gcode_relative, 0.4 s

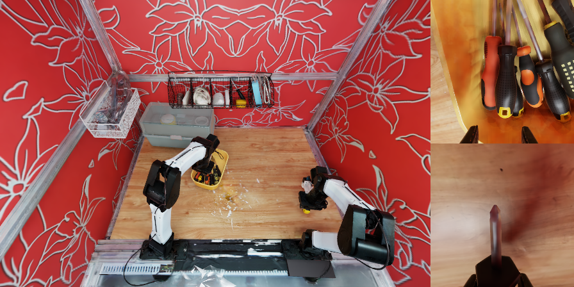R 177 -349 44, -2 0 -100, -14 -99 0, 30. L 345 159 95, 11 15 -98, -36 -91 -18, 36. Camera -124 78 890, 64 1 -77, 0 -100 -1

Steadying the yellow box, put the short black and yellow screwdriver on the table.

T1 G91 G1 X11.7 Y-14.1 Z-26.7 A0.1 B0.1 C2.9 S0.0
T2 G91 G1 X0.0 Y0.0 Z0.0 A0.0 B0.0 C0.0 S35.7
